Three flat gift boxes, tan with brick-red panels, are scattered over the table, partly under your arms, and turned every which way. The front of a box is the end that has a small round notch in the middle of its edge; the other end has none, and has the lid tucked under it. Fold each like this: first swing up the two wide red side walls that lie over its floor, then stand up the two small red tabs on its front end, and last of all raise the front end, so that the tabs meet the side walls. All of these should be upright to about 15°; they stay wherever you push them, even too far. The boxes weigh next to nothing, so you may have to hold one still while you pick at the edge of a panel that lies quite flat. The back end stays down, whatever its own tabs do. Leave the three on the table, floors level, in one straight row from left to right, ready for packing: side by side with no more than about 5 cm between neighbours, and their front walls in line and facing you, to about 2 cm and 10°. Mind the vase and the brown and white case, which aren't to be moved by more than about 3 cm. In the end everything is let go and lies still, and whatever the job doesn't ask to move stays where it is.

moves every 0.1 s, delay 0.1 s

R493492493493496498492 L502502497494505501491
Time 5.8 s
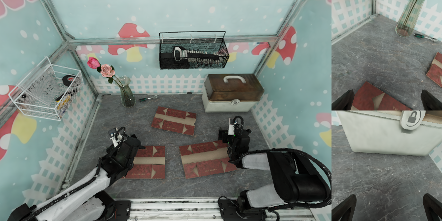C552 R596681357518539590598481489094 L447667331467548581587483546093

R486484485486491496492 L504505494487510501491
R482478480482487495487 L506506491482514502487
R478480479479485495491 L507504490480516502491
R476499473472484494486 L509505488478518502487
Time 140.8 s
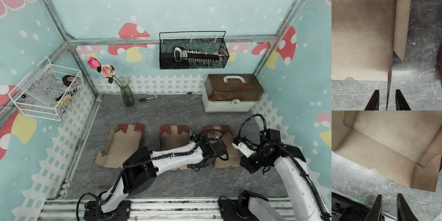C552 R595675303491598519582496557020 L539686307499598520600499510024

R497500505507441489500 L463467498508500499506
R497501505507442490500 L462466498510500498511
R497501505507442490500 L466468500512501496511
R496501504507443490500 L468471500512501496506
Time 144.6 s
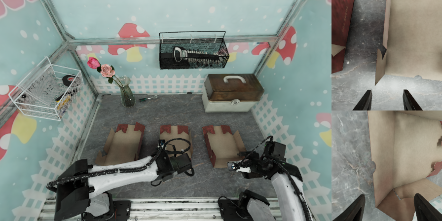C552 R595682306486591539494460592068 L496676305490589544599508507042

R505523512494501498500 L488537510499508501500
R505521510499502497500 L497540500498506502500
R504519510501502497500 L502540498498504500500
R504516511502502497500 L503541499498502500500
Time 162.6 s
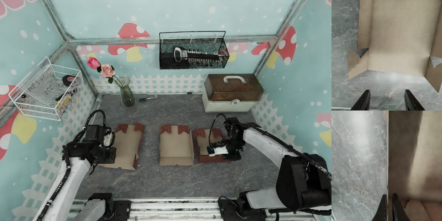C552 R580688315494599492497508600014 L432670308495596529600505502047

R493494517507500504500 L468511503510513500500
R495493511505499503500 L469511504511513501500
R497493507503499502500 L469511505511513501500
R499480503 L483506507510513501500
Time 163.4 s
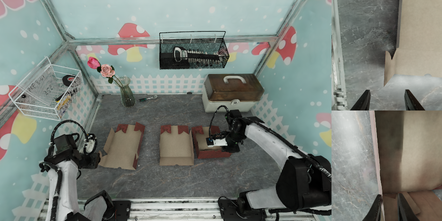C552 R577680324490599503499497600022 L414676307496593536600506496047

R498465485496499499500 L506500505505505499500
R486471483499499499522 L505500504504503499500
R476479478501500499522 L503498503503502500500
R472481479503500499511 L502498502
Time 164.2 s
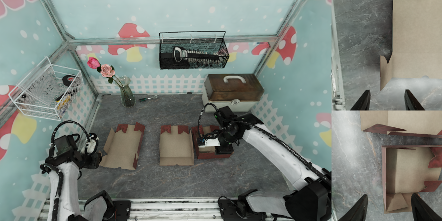C552 R560665318488599509494490599061 L416676308498592540599506491047

R472495490510507497500
R474497491510506498500
R474500492511507498500
R473503494512507498500
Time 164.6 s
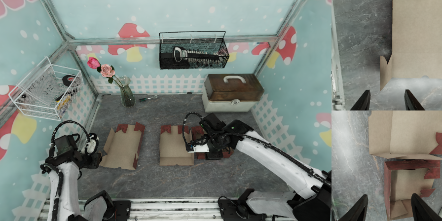C552 R547664313489598517494482598061 L416676308498592540599506491047

R474504495512506499500
R473510497512506499500
R476515499512507499500
R476518500512506498500
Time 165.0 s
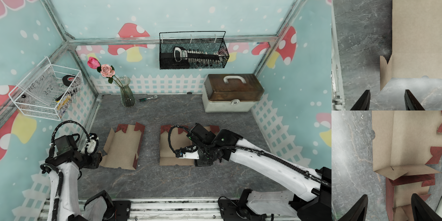C552 R537666308488596525494474596061 L416676308498592540599506491047

R486512504510506499500
R490511508510506499500
R494512509510505500500
R495514507509503499500
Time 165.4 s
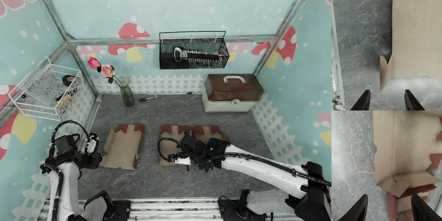C552 R530671307489594532497467594061 L416676308498592540599506491047

R496514506508503498500
R496510507508503499500
R497508507507502499500
R499508507507502499500
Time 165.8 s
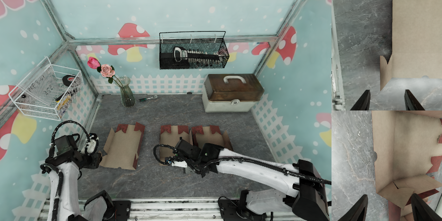C552 R528675307489593535498464593061 L416676308498592540599506491047

R499508507506502498500
R499508506506501498500
R500507505506501498500
R502504505505501498500
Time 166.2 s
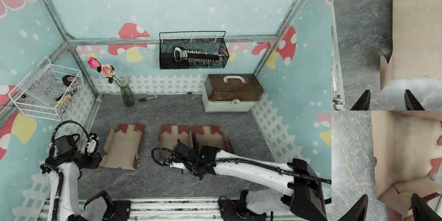C552 R526677307489592538498462592061 L416676308498592540599506491047

R504502506505501498500
R504501506504501498500
R505501506504501498500
R506501505504501498500
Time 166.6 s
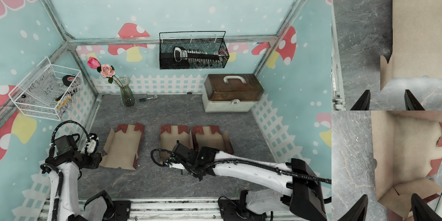C552 R526678307489591539498461592061 L416676308498592540599506491047

R505501504503501498500
R503500503
R501498502
hold
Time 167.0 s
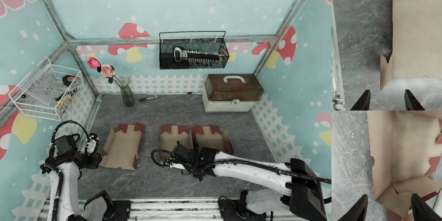C552 R527678308491591541498458591061 L416676308498592540599506491047

hold
hold
hold
R498509498503499500500 L500506502500500500505
R495519495505499500500 L500511504500500500505
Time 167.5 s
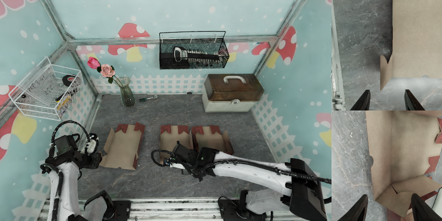C552 R527678308491590542498458591061 L416676308498592540599506491048

R496529500505499500500 L498525504
R495532509503500501500 L495534505
R495526514502501502500 L494532506
R493519515502500503500 L492528509503500502500
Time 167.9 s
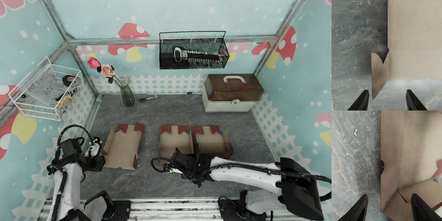C552 R527687307492589544496456589061 L417686307500593536599503490051

R494515513502500503500 L490526512505500503500
R495513511 L490518511505500503500
R497514508 L491508510505500503500
R497509506 L491497512506500504500
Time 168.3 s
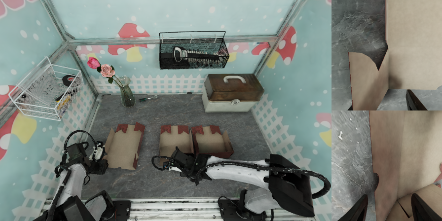C552 R526692310491588546497454589061 L417695307501594535600503491051

R498506503 L493495510505501503500
R499503503 L500496505503501502500
R500502504 L507495503
R500497505 L509495502
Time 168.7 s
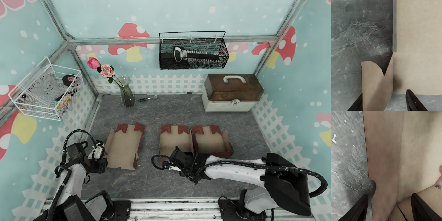C552 R525693312490588547497453588061 L416694308499592538599505491051

R500493505 L509495501
R498490507491499500486 L505498498499498500478
R497488509484499500486 L503499497499498499478
R497489510479499500480 L501500497499498499478
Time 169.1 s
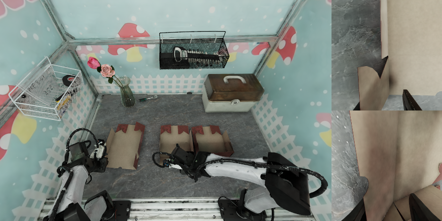C552 R526690315491590543499456590047 L419693309498592540599506490030

R499495505475497499487 L500499498499499500489
R502501499473496498487 L501499499500499500494
R502502496471496498493
R502502493471496499491 L500499500500499500480
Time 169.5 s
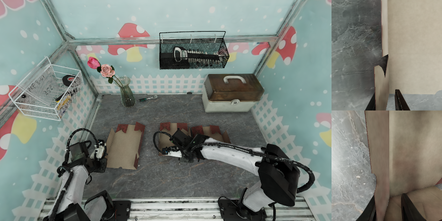C552 R525687321491596528501472596030 L419693309498592540599506491020

R501502491471496499494 L500500499500500500480
R502502487477496500490 L500501499499500500494
R502502484483496500493
R503501483489497500500
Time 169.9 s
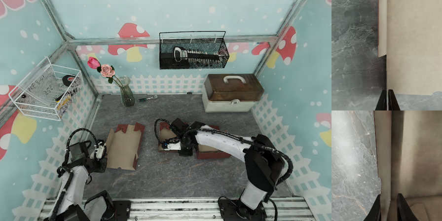C552 R525688322491599507500493600017 L419693309498592540599506492001

R501501487492498500500
R500500491494499500500
R500500492494499500500
R499500495495499500500 L500495502493500501499
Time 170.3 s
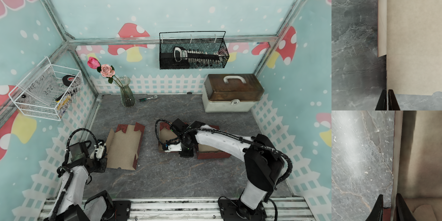C552 R525688320491600503499497600017 L419693309498592540599506492002

R499500497497499500500 L500490504485500501499
R500501498498500500484 L500487506480500502499
R501501499499500500484 L498486506479499503499
R501501499499500500493 L498488503478498503499
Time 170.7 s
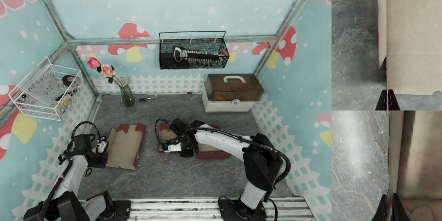C552 R524686321490599502499498600001 L419690312498597524599505487002

R504506494 L497488501477497503499
R503504496 L497492499483497503499
R503504496 L497492498484497503499
R503504496 L498493497484497503499
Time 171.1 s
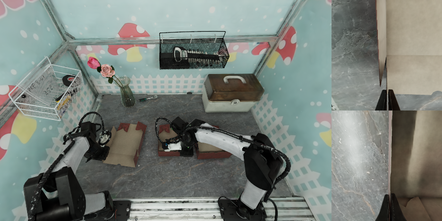C552 R524687320490599501498499600001 L419688314496600505599505487002

R503504497 L498492500484498502499
R503504497 L499492501484498502499
R503504497 L499492500484498502499
R503504497 L499492500483498503499
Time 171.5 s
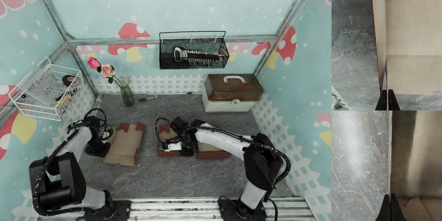C552 R524687320490599501498499600001 L419686316494599490599504486002

R503504497 L499494498488498502499
R503504497 L498495495492498502499
R503504497 L498496493495498501499
R503504497 L498496495496498501499
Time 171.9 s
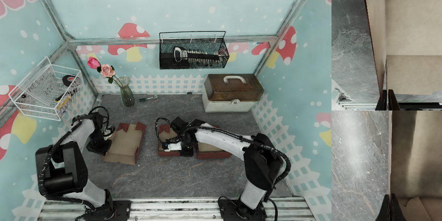C552 R524687320490599501498499600001 L420686317493598482599504486002

R503504497 L498497497
R503504497 L498497498
R503504497 L499498498
R503504497 L499499498
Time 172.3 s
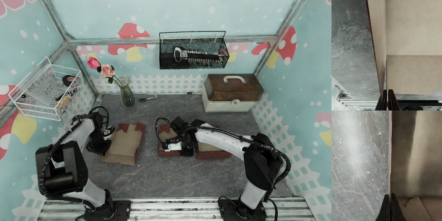C552 R524687320490599501498499600001 L419685316493598480599505487002

R503504497
R503504497
R503504497
R503504497
